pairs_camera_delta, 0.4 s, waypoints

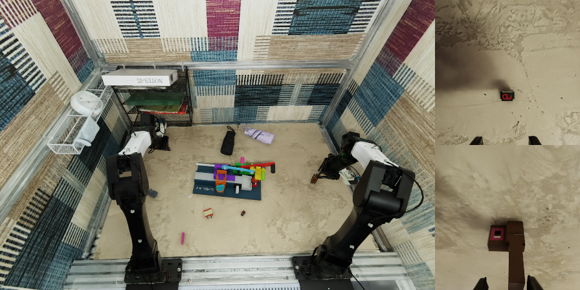R 467 128 905, -21 49 85, -50 69 -52, 32. L -273 0 1002, 9 16 98, 99 12 -11, 34. Camera 863, -1 -63 -78

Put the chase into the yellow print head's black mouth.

R: position x=-6 y=+10 z=+6 rotation rx=-1.4 ry=-0.7 rz=+0.0 grip=-5 | L: position x=+0 y=+0 z=+0 rotation rx=+0.0 ry=-0.1 rz=+0.0 grip=+1
